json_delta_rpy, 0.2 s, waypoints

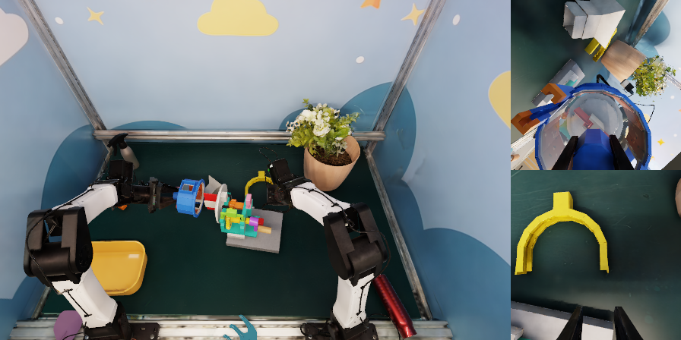R 430 -153 76, 50 5 -86, 0 -100 -6, 32. L 389 191 146, 25 -89 -38, 65 -14 75, 30. Camera -117 -63 898, 63 0 -77, 0 -100 0

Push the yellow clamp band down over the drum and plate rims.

{"right": {"position": {"x": 27.3, "y": -3.7, "z": -11.3}, "rotation": {"roll": -2.1, "pitch": -0.4, "yaw": 0.5}, "grip": 0.32}, "left": {"position": {"x": -13.3, "y": -3.2, "z": 0.0}, "rotation": {"roll": -2.6, "pitch": 4.0, "yaw": -1.0}, "grip": 0.00}}
